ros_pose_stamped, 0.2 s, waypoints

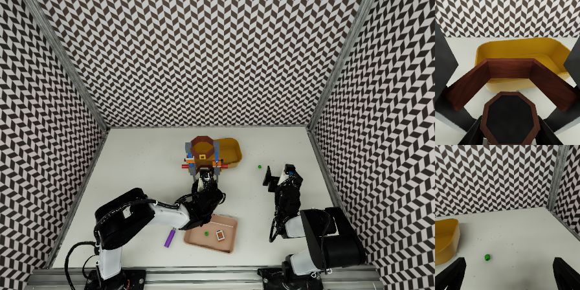R 361 -310 142, 99 -13 -10, -13 -99 -3, 93. L 350 -3 87, 94 -1 -34, -1 -100 0, 52. Camera -114 -56 892, 63 0 -77, -1 -100 -1
right_pose: {position: {x: 0.3610, y: -0.3102, z: 0.1418}, orientation: {x: 0.739, y: -0.061, z: 0.670, w: 0.033}}
right_gripper: {position: 0.0930}
left_pose: {position: {x: 0.3503, y: -0.0033, z: 0.0874}, orientation: {x: 0.818, y: -0.003, z: 0.575, w: 0.003}}
left_gripper: {position: 0.0520}

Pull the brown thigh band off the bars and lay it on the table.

right_pose: {position: {x: 0.3427, y: -0.2559, z: 0.1987}, orientation: {x: 0.764, y: 0.118, z: 0.631, w: -0.064}}
left_pose: {position: {x: 0.3543, y: -0.0047, z: 0.0564}, orientation: {x: 0.819, y: 0.000, z: 0.574, w: -0.001}}
left_gripper: {position: 0.0105}
